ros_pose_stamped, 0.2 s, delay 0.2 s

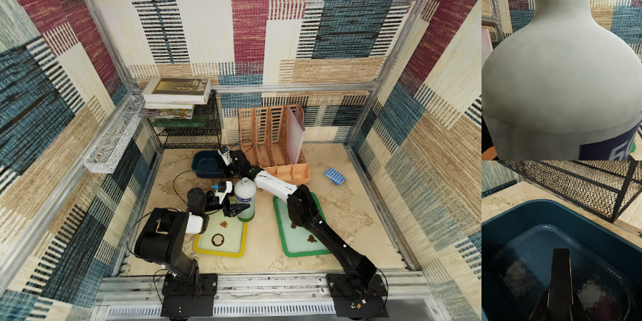R 533 215 80, 65 63 -43, 69 -72 -3, 17. L 255 98 199, 15 -99 5, -99 -15 1, 66. Camera -160 91 882, 66 3 -75, 1 -100 -3
right_pose: {position: {x: 0.5332, y: 0.2154, z: 0.0805}, orientation: {x: -0.787, y: -0.308, z: -0.492, w: 0.209}}
right_gripper: {position: 0.0166}
left_pose: {position: {x: 0.2551, y: 0.0984, z: 0.1991}, orientation: {x: 0.525, y: -0.448, z: 0.547, w: 0.473}}
left_gripper: {position: 0.0661}

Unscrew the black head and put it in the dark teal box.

right_pose: {position: {x: 0.5344, y: 0.2141, z: 0.0810}, orientation: {x: -0.786, y: -0.308, z: -0.494, w: 0.209}}
right_gripper: {position: 0.0000}
left_pose: {position: {x: 0.2551, y: 0.0984, z: 0.1992}, orientation: {x: 0.525, y: -0.448, z: 0.548, w: 0.473}}
left_gripper: {position: 0.0260}
